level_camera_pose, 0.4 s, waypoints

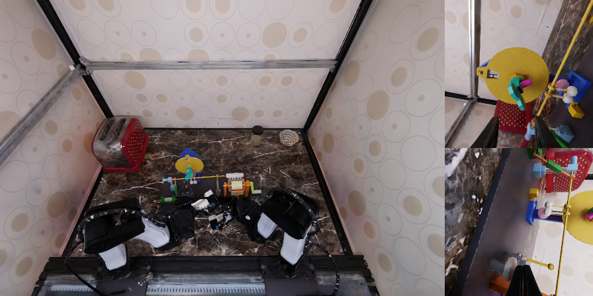R -8 827 385, -66 35 67, -24 -94 25, 0. L -136 728 393, -6 2 100, 24 97 -1, 39. Camera 885, 0 77 64, 100 0 0
R498707346434535567476406525000 L466682348494502600524597499039

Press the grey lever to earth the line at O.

L457684340503523597539589478040
